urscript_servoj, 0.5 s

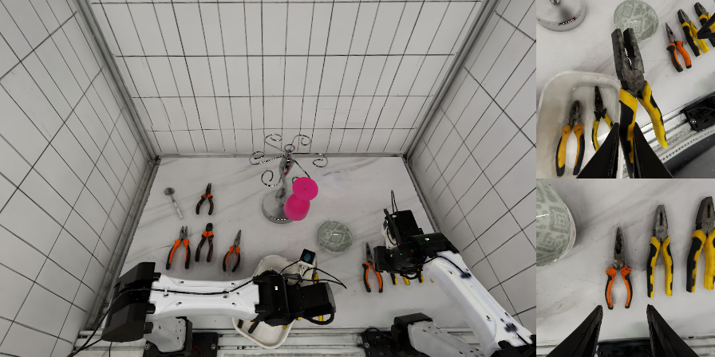R joints 8 59 44 -61 4 13, 195 -288 101, 26 -3 -97, -9 -100 0, 53. L joints -84 86 65 -46 -25 -56, 105 -29 141, 45 -32 -83, -44 -89 10, 15. Camera -132 57 884, 65 0 -76, -1 -100 -1
servoj([0.1425, 1.0219, 0.7616, -1.0613, 0.0652, 0.2324]) # right
rq_move(112) # right
servoj([-1.4743, 1.5011, 1.1377, -0.8110, -0.4415, -0.9765]) # left
rq_move(213) # left

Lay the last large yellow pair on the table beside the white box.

rq_move(111) # right
servoj([-1.5176, 1.9005, 1.5463, -1.0450, -0.5475, -1.2500]) # left
rq_move(255) # left
